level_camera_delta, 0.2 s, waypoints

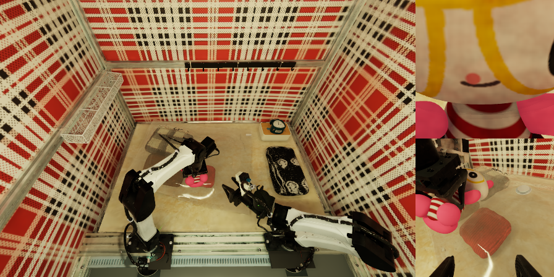R 99 722 329, -65 22 73, 76 15 64, 57. L -68 742 391, -12 98 14, 97 8 25, 64. Camera 892, 0 77 63, 100 0 0

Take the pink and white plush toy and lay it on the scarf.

R495491500509498502501 L515493508504501500459
